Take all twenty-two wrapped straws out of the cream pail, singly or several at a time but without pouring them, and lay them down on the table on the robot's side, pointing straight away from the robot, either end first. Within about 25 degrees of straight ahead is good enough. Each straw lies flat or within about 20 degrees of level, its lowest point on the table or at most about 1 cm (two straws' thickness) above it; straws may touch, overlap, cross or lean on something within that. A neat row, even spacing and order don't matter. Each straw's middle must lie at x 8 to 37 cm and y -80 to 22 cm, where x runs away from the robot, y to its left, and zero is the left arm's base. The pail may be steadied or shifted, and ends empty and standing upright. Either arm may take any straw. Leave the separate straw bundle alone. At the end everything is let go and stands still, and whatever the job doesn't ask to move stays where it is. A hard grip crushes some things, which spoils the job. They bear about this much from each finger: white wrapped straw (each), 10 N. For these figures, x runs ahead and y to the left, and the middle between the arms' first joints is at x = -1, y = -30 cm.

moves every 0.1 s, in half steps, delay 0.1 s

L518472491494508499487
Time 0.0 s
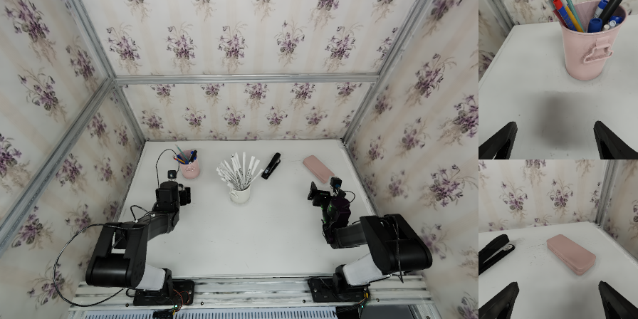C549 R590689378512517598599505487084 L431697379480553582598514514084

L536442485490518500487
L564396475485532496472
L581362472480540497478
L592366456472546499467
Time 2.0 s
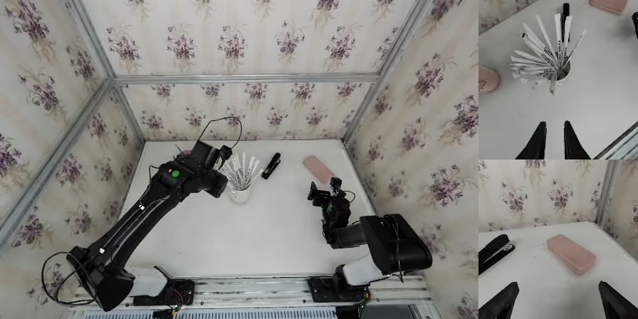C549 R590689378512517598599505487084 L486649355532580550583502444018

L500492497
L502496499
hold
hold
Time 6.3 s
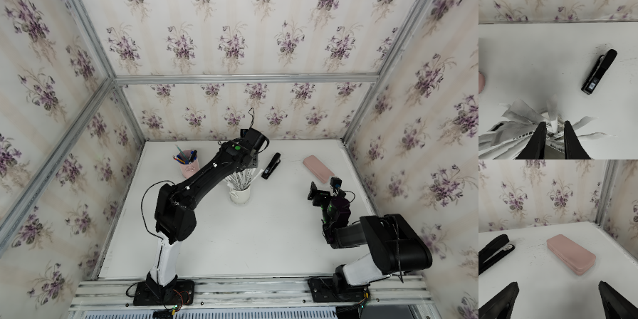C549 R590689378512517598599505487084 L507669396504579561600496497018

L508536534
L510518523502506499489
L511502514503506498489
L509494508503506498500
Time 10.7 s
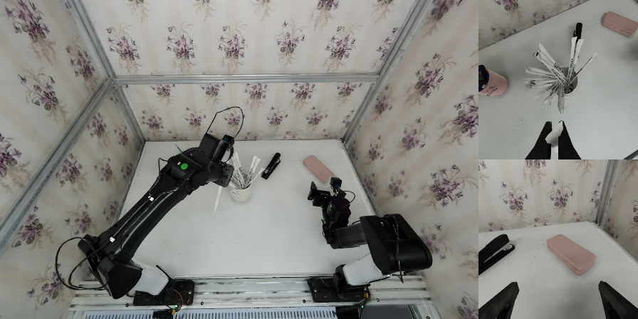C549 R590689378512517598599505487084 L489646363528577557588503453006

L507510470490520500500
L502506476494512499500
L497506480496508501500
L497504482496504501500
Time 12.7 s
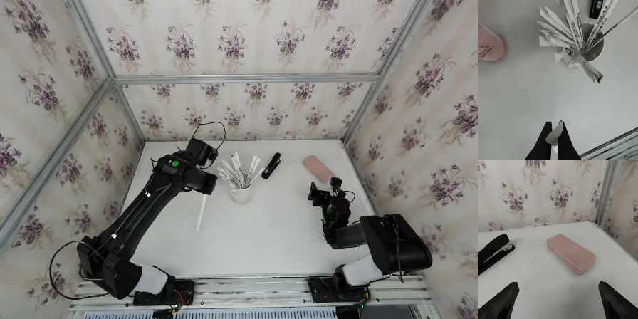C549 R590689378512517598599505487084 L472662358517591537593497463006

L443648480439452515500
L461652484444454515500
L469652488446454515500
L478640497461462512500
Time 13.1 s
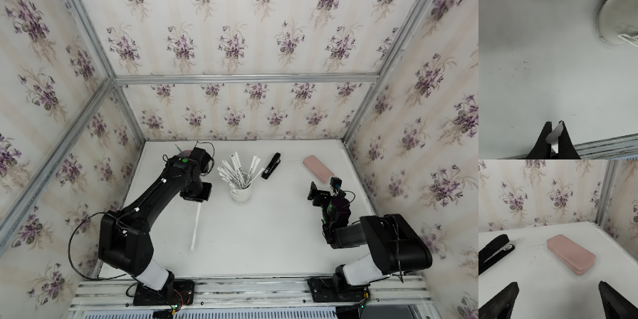C549 R590689378512517598599505487084 L464685356504599509599497485006

L486628508473470508500
L491610512486480505500
L496598521495486504500
L499578518498490501500
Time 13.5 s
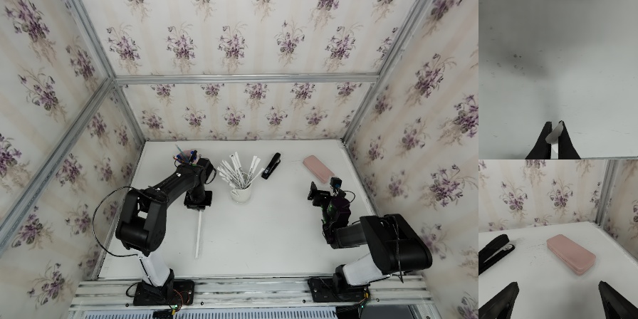C549 R590689378512517598599505487084 L462704356500600495600500497006

L498564517500492500500
L497544512500494500514
L499528508498494501512
L498518504497494502506
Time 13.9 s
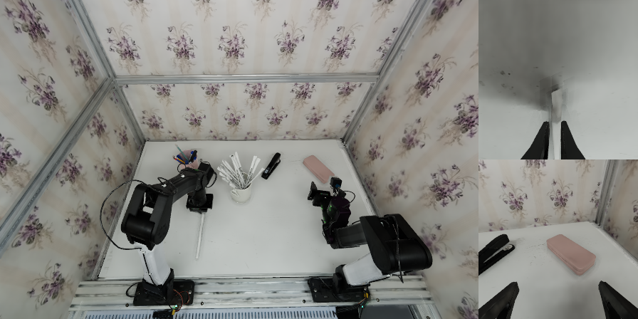C549 R590689378512517598599505487084 L462712358500600497600500498015

L496516495494494502500
L495516494492496503500
L494516492492496503500
L494514492492496503500
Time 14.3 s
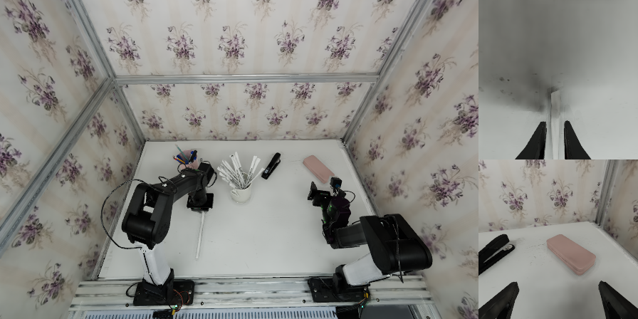C549 R590689378512517598599505487084 L462713359500600497600500499018

L495506494
L496500495
L498498497
L498498497
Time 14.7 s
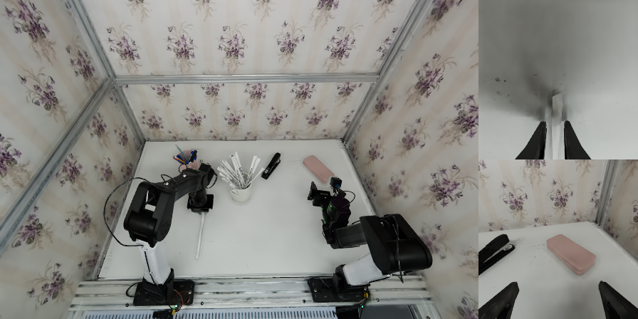C549 R590689378512517598599505487084 L462714358500600495600500501018

hold
hold
hold
hold
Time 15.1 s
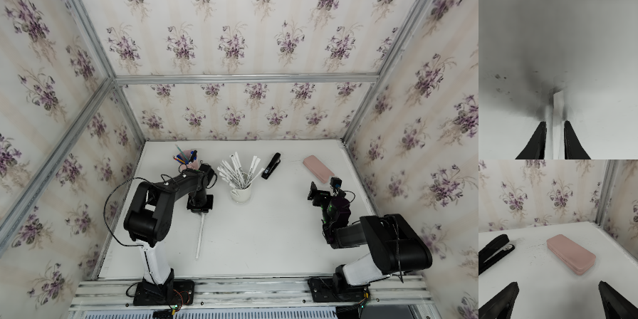C549 R590689378512517598599505487084 L461714358499600494600501501018

hold
L500498503
L500500503
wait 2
L500478503
L498454501503502500500
L500416497507510500500
L498384491512520499500
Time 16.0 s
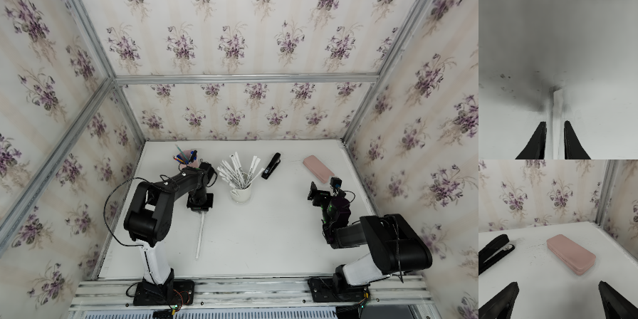C549 R590689378512517598599505487084 L462712359499600494600501501018

L500346483522536496500
L502328479529550496500
L502326469530560497500
L501330464530566500500
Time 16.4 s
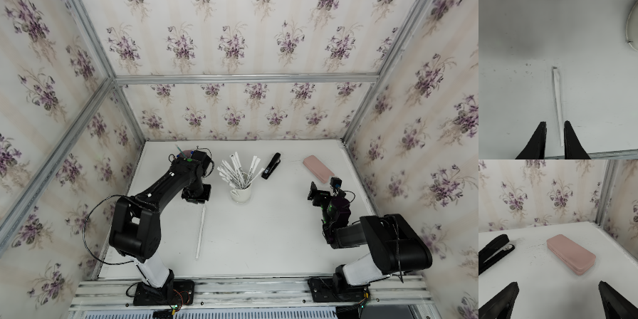C549 R590689378512517598599505487084 L461689359502600507599499487018

L509340466530568500500
L516346468528570501500
L544372482528566501500
L572396496526562501500
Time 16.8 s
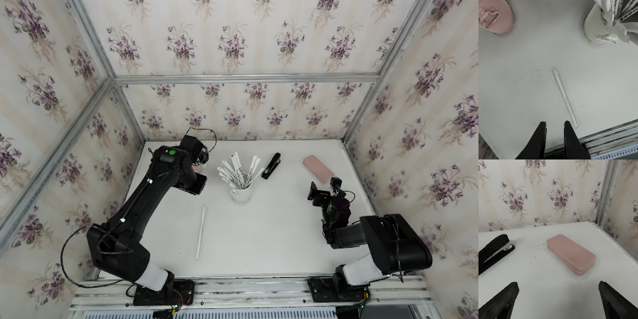C549 R590689378512517598599505487084 L462663357507597524591504459018

L611432515523556500500
L635456534520548500500
L650476550519542498500
L653480558520538497500
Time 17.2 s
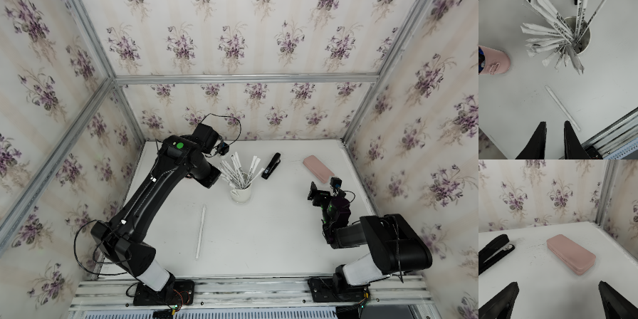C549 R590689378512517598599505487084 L479651360515594532576509436018

L648478562524536495500
L648474564528536494500
L627504560527534492500
L607534557525532494500
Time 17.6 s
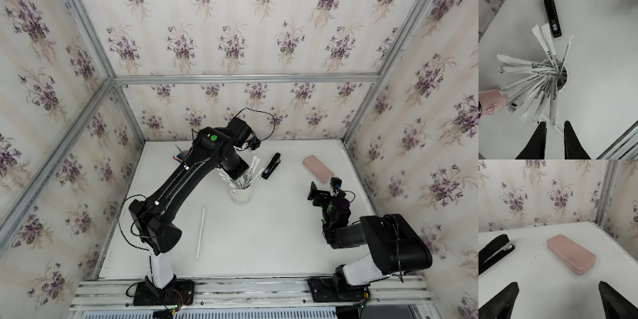C549 R590689378512517598599505487084 L503650369521591535564515424018

L577574550524530495500
L565596551524528492500
L557592547523526490500
L556552545528524484500
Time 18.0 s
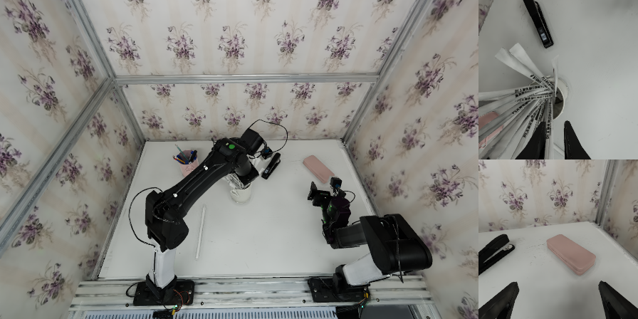C549 R590689378512517598599505487084 L510668374522591534553518417018

L551498542530520480500
L543478530526514481500
L533468518518512484500
L527470510515510486500
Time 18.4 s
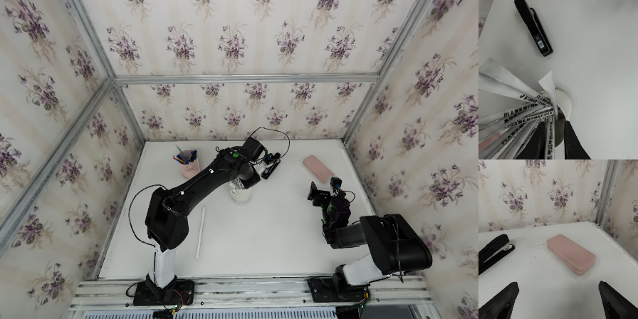C549 R590689378512517598599505487084 L514675378526588539549523416018

L522474503512508489500
L520476500509508488500
L514476499507506490500
L512476499507504492500
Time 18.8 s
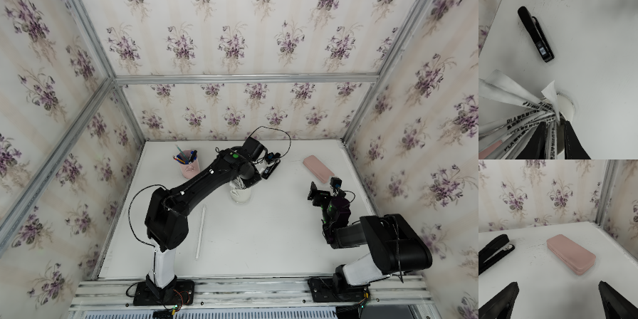C549 R590689378512517598599505487084 L516674379529586541548524416018

L507480500505502494500
L504492499
L502502496
L500506497
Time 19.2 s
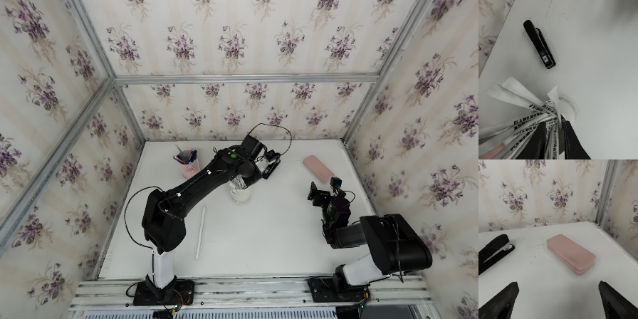C549 R590689378512517598599505487084 L517671380533584544548525416018

L500506497
L500504497
L499504498
L499504498
L499504498
L499504498
L497504500
L497504500
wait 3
L504512505
L508524511
L514540519
L523554528
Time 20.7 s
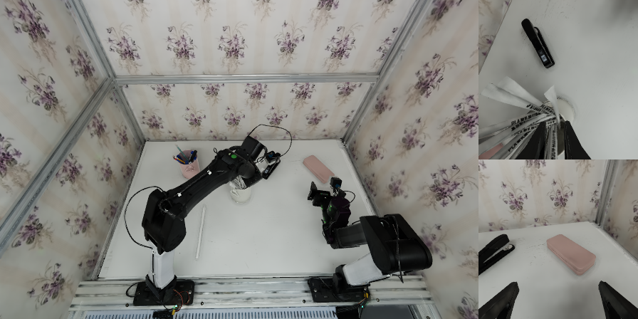C549 R590689378512517598599505487084 L517672379533584543547525416018

L526562531
L526562531
L517542522500500503489
L513524518501500502489
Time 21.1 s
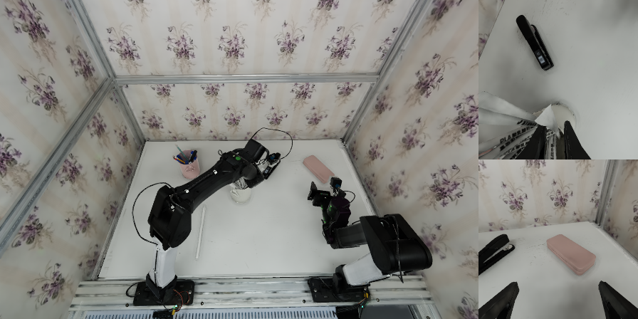C549 R590689378512517598599505487084 L519679382532585543547525415014

L510514513
L510512513
L510512513
L510510513
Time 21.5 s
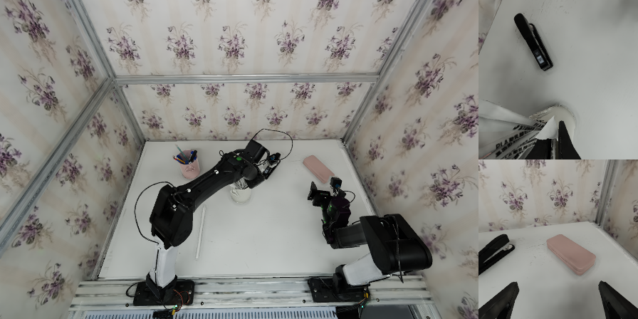C549 R590689378512517598599505487084 L520680382532585542547525415006

L508510511
L508510507500500500508
L505508504
L502506499
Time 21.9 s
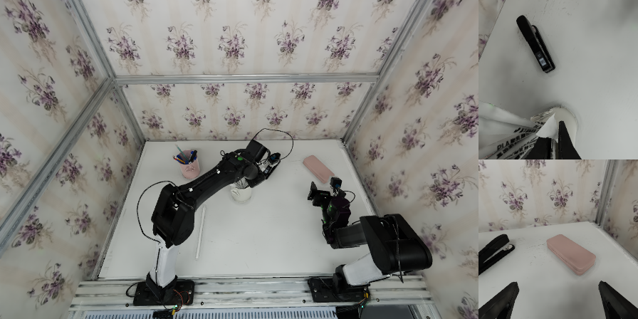C549 R590689378512517598599505487084 L520680384532584544548526416006

L500506497
L499506496
L499506496
L499504496
L499506496
L499504496
L499504496
L499504496
L499504496
L505488496499500498500
L510472497
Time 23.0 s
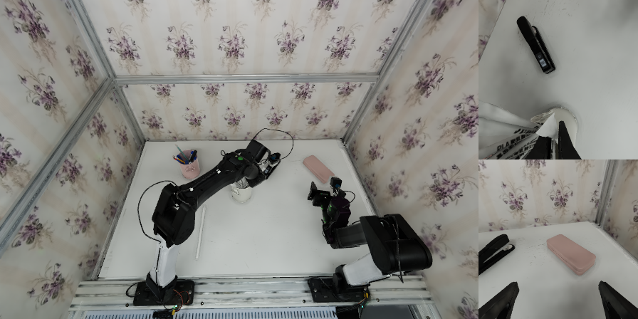C549 R590689378512517598599505487084 L521680385532584544548526416006

L519436498500500490500
L523400498502500483500
L510362500506498471500
L493342500505498464500
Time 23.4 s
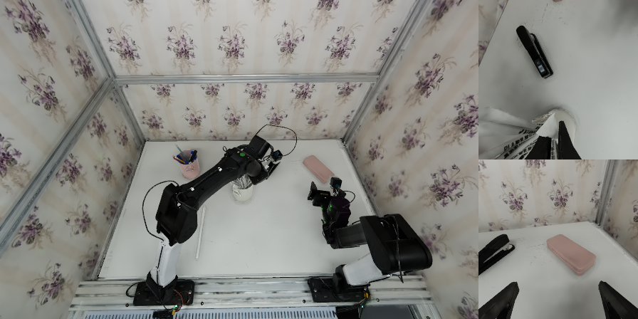C549 R590689378512517598599505487084 L524674384536583542547523415006

L462336496505496456500
L435316496506494451500
L419292495511494444500
L418282491514496442500
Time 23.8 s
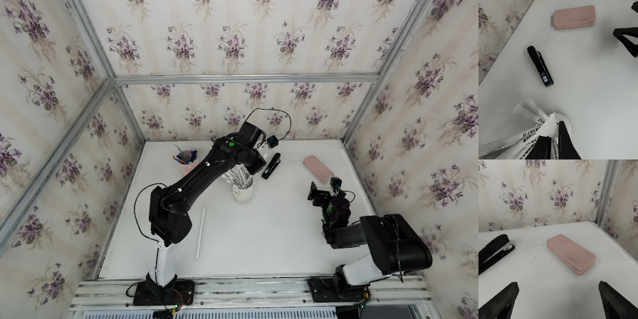C549 R590689378512517598599505487084 L521658385550577540551512415006

L441298474515496446500
L459320458510496453500
L499366421504490469500
L529398396498484481500
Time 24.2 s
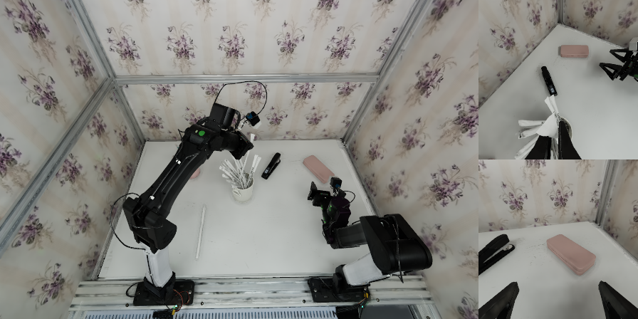C549 R590689378512517598599505487084 L512634384564562545556502417006

L522444386493474498500
L499480396490466507500
L428526437486454515500
L376556468486446521500
